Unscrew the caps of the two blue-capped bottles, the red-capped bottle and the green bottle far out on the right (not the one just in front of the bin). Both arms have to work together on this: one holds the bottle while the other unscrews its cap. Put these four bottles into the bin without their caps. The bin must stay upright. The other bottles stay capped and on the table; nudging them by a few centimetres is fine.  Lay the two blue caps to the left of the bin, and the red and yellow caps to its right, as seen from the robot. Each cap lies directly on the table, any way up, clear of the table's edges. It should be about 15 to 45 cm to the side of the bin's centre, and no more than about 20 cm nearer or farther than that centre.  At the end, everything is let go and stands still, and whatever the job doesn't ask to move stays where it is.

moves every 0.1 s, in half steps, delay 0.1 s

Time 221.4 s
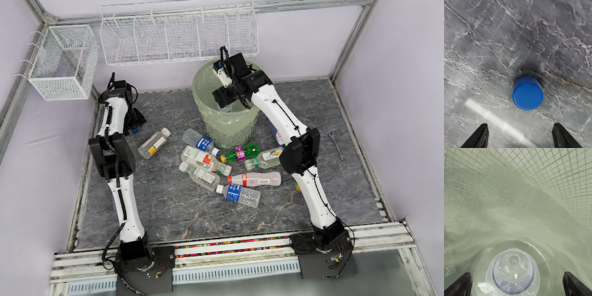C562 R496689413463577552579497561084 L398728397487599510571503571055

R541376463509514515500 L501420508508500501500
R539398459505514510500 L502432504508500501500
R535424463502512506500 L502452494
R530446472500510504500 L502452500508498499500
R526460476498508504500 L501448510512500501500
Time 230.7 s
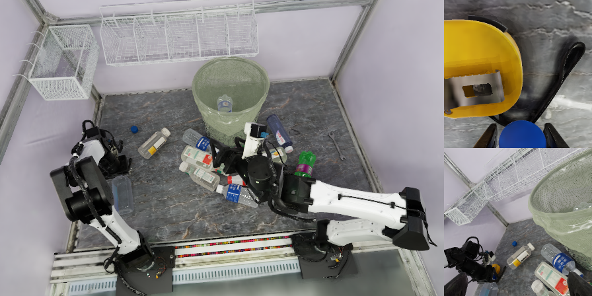C562 R496654340446514583573557538092 L393733347499600504596500528039

R516492477503502514500 L498502502500500500463
R514492477503504514500 L498502502500500500463
R516492479503504514500 L498500502500500500463
R516492479503502514500 L498478500
R518494481503502516500 L498454496
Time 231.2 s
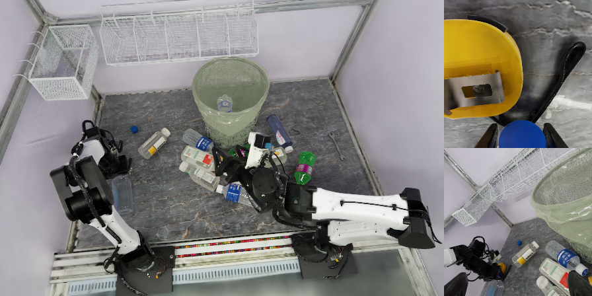C562 R497656334445509583570560539092 L393733347499600504596500528038

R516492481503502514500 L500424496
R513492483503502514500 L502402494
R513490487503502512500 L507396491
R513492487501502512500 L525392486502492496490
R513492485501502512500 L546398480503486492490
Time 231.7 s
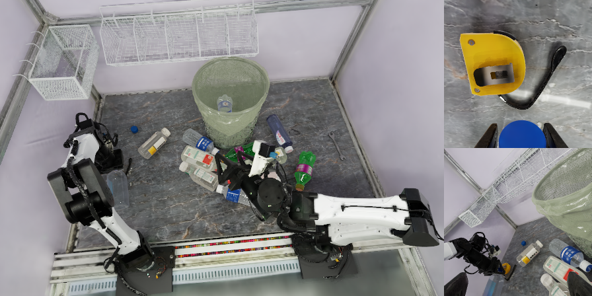C562 R499657331445505583566564540092 L392723349499600504596500528034

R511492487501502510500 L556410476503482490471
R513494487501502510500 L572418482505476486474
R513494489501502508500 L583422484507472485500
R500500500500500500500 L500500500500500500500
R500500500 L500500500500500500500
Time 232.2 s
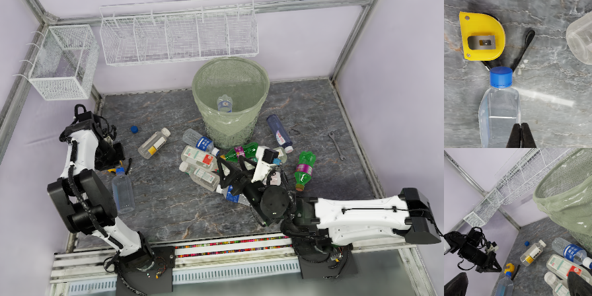C562 R500658328444502583563566540092 L400711347504600506593494537000

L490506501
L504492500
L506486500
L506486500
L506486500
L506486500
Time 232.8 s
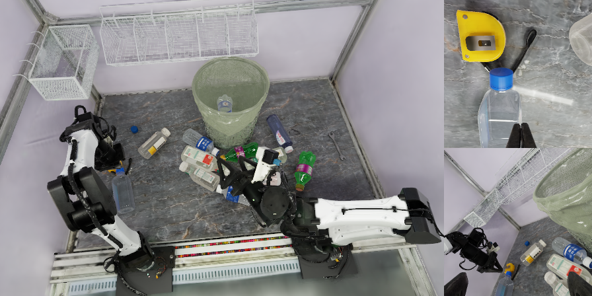C562 R500658327444502583563566540092 L399713347504600505593494537000

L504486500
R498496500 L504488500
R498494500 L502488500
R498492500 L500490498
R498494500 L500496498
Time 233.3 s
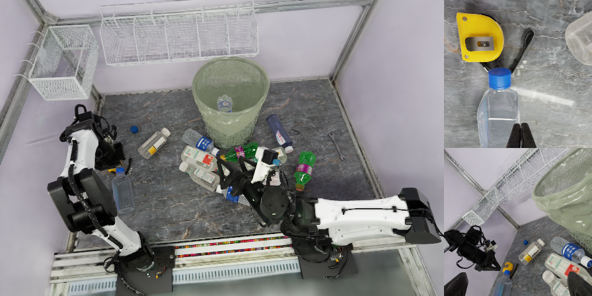C562 R500659327445503583564565540092 L399711347504600506593494537000

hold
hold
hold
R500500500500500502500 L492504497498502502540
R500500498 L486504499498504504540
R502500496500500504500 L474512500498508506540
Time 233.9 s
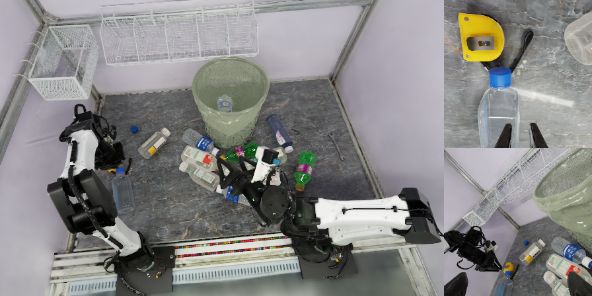C562 R500658327444503583564566540092 L399711347503600506593494537027

R502500496 L468518501497510508521
R504502494502500506500 L464532503499512508514
R505502492 L459546505497510508500
R505506490 L469576506498508506500
R507512491502500502500 L479600506496506504500
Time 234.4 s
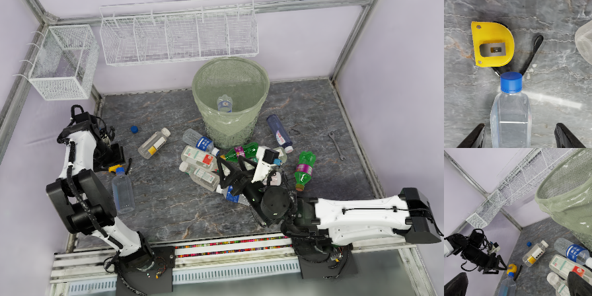C562 R499657327444501583562568541092 L395713347500600507594498533059

R509514493 L488586505496504502500
R509514493502502502500 L487578509
R509510493 L485572513
R511510491 L487570511
R511512491502500502500 L490568505
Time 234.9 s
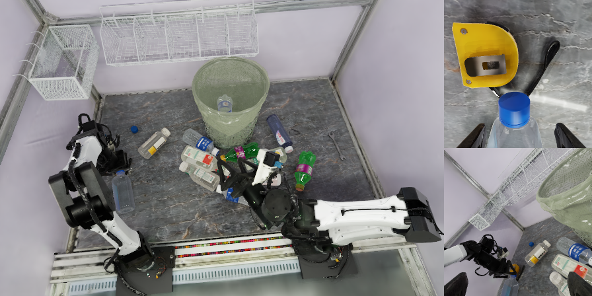C562 R499657326444500583560569541092 L394725348499600506595499532059

R511512491 L492548505
R513512489 L492534503
R513508489502500502500 L492526501498502500496
R513508489 L494526496
R513510491502502502500 L496526494496502500483
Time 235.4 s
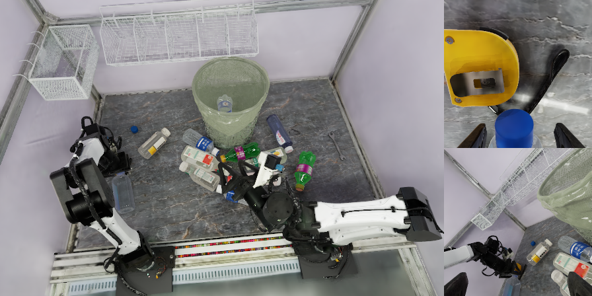C562 R500658324443498582558570541092 L394729349498600507595499532058

R513510491 L496526494496502498485
R513512491502502502500 L496522494496502498477
R513510491 L496514494496502500484
R513510491502502502500 L498504496498502500464
R513508491 L500504496498500500467
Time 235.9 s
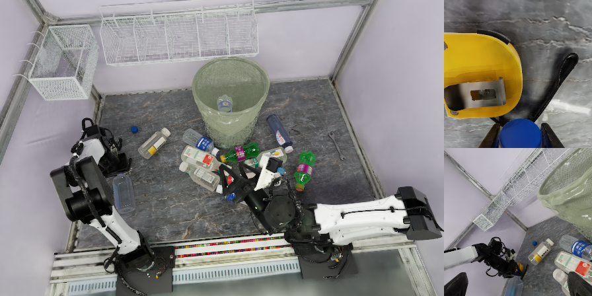C562 R500658323444497583557571541092 L393732349498600506595500531032

R513510491502500502500 L502504494498500500471
R513510491 L502504494498500498471
R515510491 L503480492498500498471
R513510491502500500500 L503456492
R513510491 L503428490
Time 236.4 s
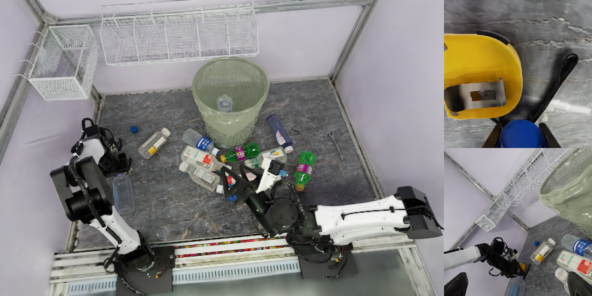C562 R501658321443496582555573541092 L393732349499600506595500530030

R511512491502502500500 L502398496
R511512493 L500386504506500502490
R511512493 L520382502510492499490
R511514493502500498500 L539388495508486495490
R511514493 L549402492509482493490
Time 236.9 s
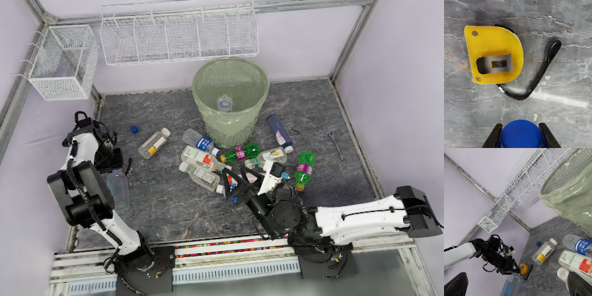C562 R502658320444494583553574541092 L393720347499600504595500532030

R511514493502500498500 L565408495511476489490
R511512493 L580412498513472485490
R511512493 L590412501513468483490
R510512495 L566426505513474485490
R510512495502500498500 L568430505513472485490
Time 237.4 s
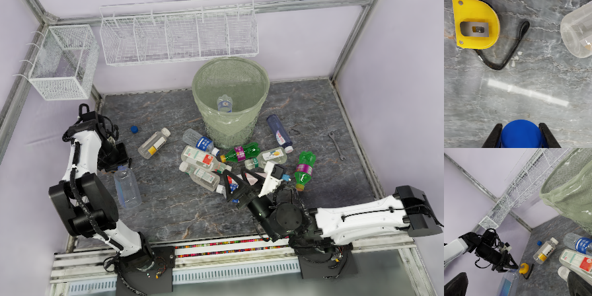C562 R502659319444494582552575541092 L404709346504600506590494543030

R510512495 L574432502513470483490
R511512493 L588426501516466481490
R508512495 L576430504517474483490
R508512495502500498500 L574432502516472481490
R510514495 L578436500514472479490
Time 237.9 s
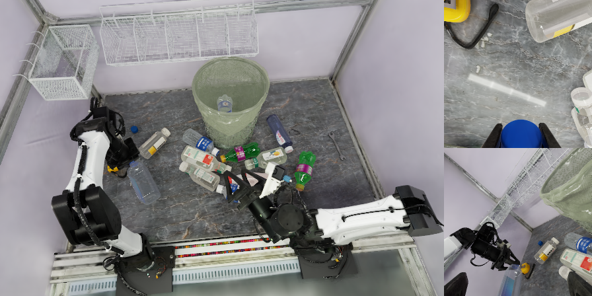C562 R503659318443493582551575542092 L417701346511599511582485555030

R511514493502500498500 L590432499514470477490
R508510495 L576438500516478481490
R506506494 L576436498516476479490
R506506494 L578436498514474477490
R506508494502500500500 L589434497514472475490
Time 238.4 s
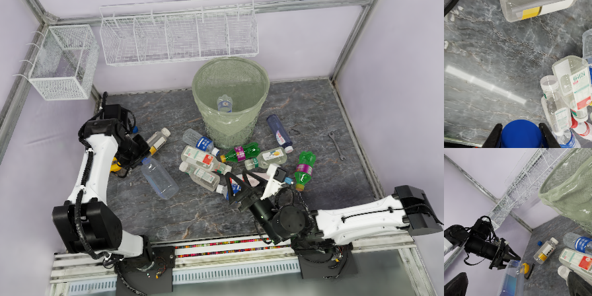C562 R504660318444492582551575542092 L430695345519597517573475564030

R506508496 L572440498514480479490
R506508496 L572438498514478477490
R506506494 L576436498514476475490
R507508492500500500500 L586430499516476473490
R506508494 L596422500518476469490
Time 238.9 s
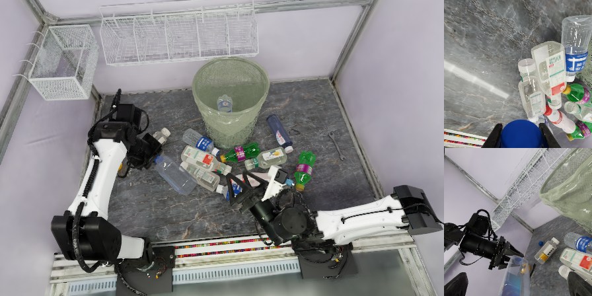C562 R504660317444492582550576542092 L443690344526594521562468571030

R506506496 L594420501519472467490
R506506496 L586424505519472467490
R506504494502500502500 L582424504519472467490
R504504496 L574428506518472469490
R504504496 L564432505516474471490
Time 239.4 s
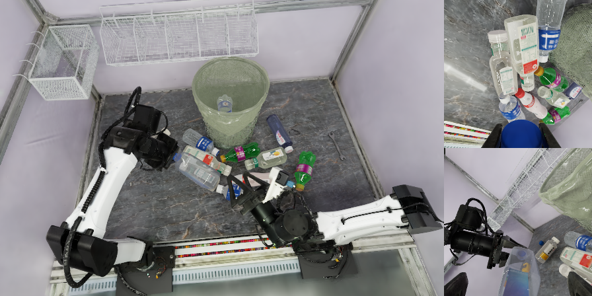C562 R505660316444491582549576542092 L459683342535589529548457576030

R504504496 L552438506516476475490
R502506496 L536448507514482481490
R502508498 L530450504515484483490
R502508498 L528452504515484483490
R502508498 L528452502515486483490
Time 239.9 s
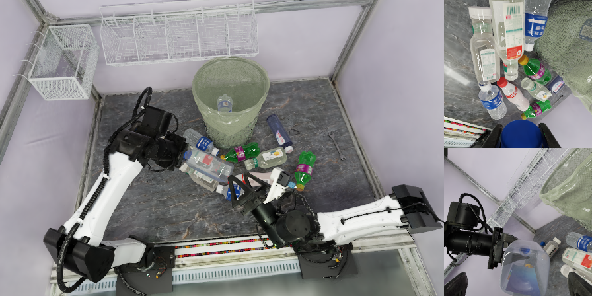C562 R505660316444490582548577542092 L467679342539585534536452580030

R502508498 L526454500513486485490
R500506498 L524458502513488485490
L524458500513488485490
L522458500513488485490
L518458499513492487490
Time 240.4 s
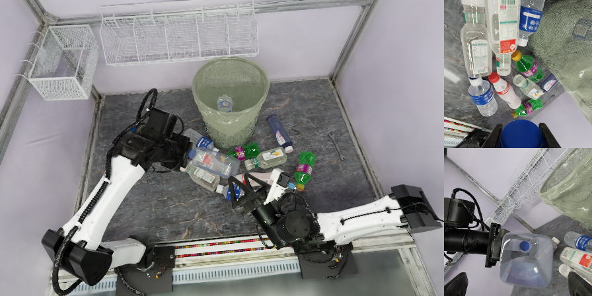C562 R505661315444490582549576542092 L471677342540583538529449581030

L514460501513494489490
L510462503513496491490
L508464501513498491490
L508464501513498491490
L510464501513498491490
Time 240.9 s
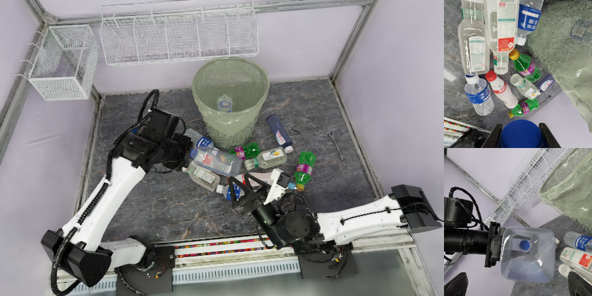C562 R505661315444490582549576542092 L472676342540583539526448582030

L508468501511500491490
L506478500508500495490
L504488502
L502494502
L502496502
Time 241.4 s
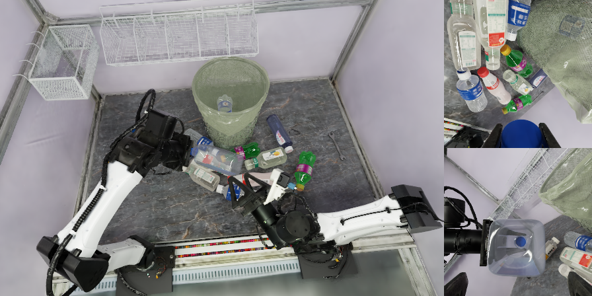C562 R505661315444490582549576542092 L473673342543579544524443579030

hold
hold
R482494523
R464488545
R458486549498500500500
R452478546
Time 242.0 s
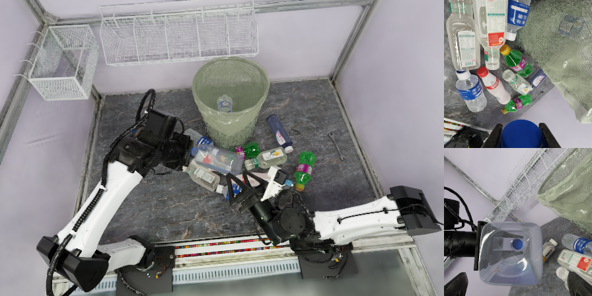C562 R504661320446491584552575541092 L473672342543579544523443579030

R450476544498492504500
R455482541498494504500
R463484535498494502500
R475486516498492504500
R483484509498494504500
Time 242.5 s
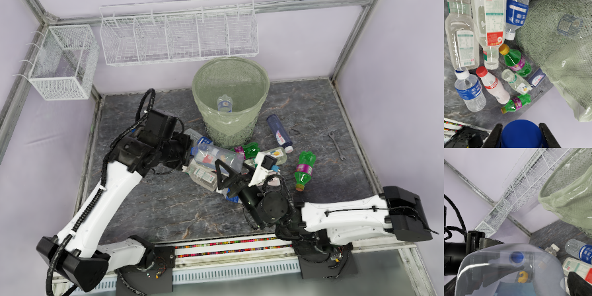C562 R497660327446492584552575541092 L473672342543579544523443579030

R488486505500496504460
R490486505500498504460
R492484505500498504460
R494486506500500504460
R496486506500500504460
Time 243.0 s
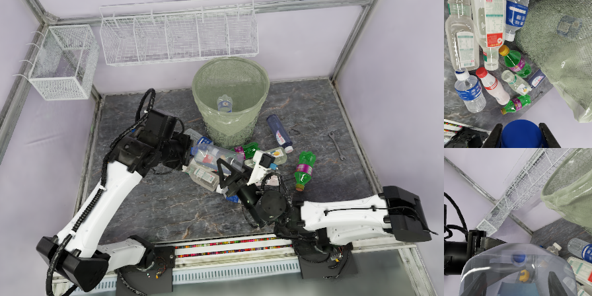C562 R496660328444492583551575542057 L473672342542579545523443579030

R496488504500498504460 L500504498
R498488504500498506460 L502504496
R498490502 L502504494496502498534
R500490500 L504504494496502498534
R500492498 L504504494496502498528
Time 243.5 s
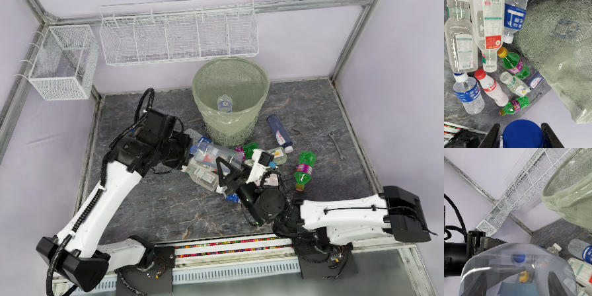C562 R495659329444492583551575542057 L473671343542578546523442578047

R502498498 L500506496
R502502498 L496506500
R502504498 L496506500
R514512501498492506490 L500504494501500488500
R528518506497484512490 L507502489504502474500
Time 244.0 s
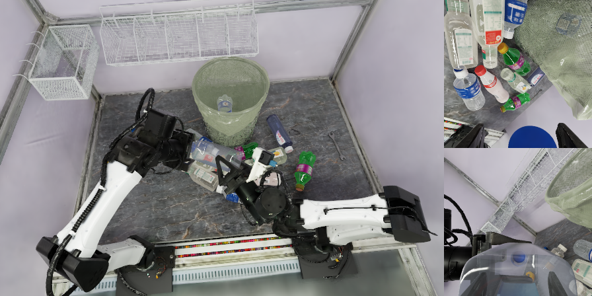C562 R495658329443491582548577542057 L473672342544578544523443579062

R537526509494476520490 L513498483507506462500
R541522511492472525490 L517484485514508455500
R537518511490468529490 L523474486516512453500
R533518509490466531490 L527472486518516451500
R531518508488466529490 L527472484518518453500
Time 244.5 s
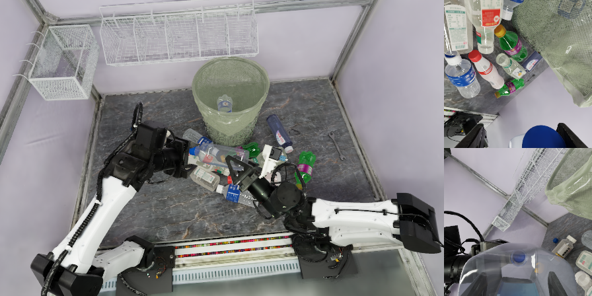C562 R501662331432487572532583545057 L475674338560566544514436576062

R529520510486464529490 L525472482520520455500
R525516508486464529490 L526468480519522457500
R524514506486462529490 L528466478521524458500
R522514504484462529490 L528466476521528460500
R518512503484460529490 L526466476521528464500
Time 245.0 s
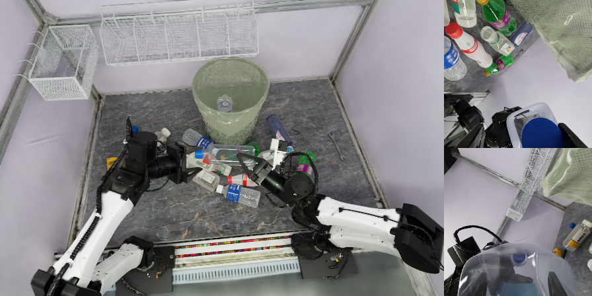C562 R507667335421482559509591540057 L479673335578546542504428570062

R512506497488470521490 L520468481518524471500
R509504493488470521490 L520466479518524475500
R507500489490472519490 L516468479518522477500
R508506495490472519490 L514472481518522477500
R507506491493478513490 L509476485513516483500
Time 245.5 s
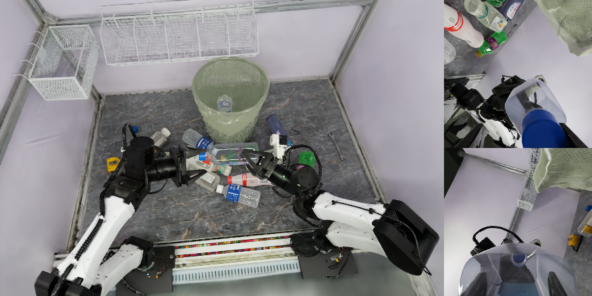C562 R509670338415478547492595531057 L482671332589531534502424564062

R507504491493478513490 L509476487513516483500
R509502491493476513490 L509474485515518483500
R510510495491474513490 L509478485515520483500
R507508492491480511490 L505482488513514485500
R505498484497486510490 L502484494511510489500
